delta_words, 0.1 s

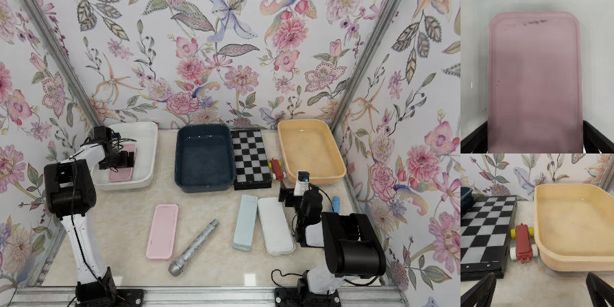R 252 789 512, 0 28 96, 100 -1 1, 94. L -467 854 657, -4 90 44, 99 -1 11, 92. Camera 888, 1 77 64, 100 -1 0

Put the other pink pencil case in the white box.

R right 0 L right 18 up 59 near 22 tipaway 3 open 1
